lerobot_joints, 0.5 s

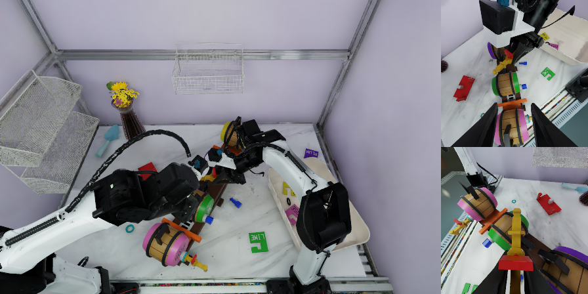R joints 22 100 89 -63 -52 -70, 294 -44 215, -14 79 -59, 99 16 -1, 19. L joints -67 83 98 -72 -21 -20, 185 20 306, 52 -33 -79, -63 -77 -9, 51. Camera -126 -55 884, 64 -1 -77, -2 -100 0
{"right_j1.pos": 21.9, "right_j2.pos": 100.2, "right_j3.pos": 88.9, "right_j4.pos": -62.6, "right_j5.pos": -51.5, "right_j6.pos": -69.9, "right_grip.pos": 20, "left_j1.pos": -66.6, "left_j2.pos": 83.1, "left_j3.pos": 97.7, "left_j4.pos": -72.4, "left_j5.pos": -20.8, "left_j6.pos": -20.2, "left_grip.pos": 54}

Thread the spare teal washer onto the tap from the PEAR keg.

{"right_j1.pos": 21.9, "right_j2.pos": 100.2, "right_j3.pos": 88.9, "right_j4.pos": -62.6, "right_j5.pos": -51.5, "right_j6.pos": -69.9, "right_grip.pos": 0, "left_j1.pos": -50.9, "left_j2.pos": 81.2, "left_j3.pos": 102.8, "left_j4.pos": -87.1, "left_j5.pos": -10.8, "left_j6.pos": -16.1, "left_grip.pos": 54}
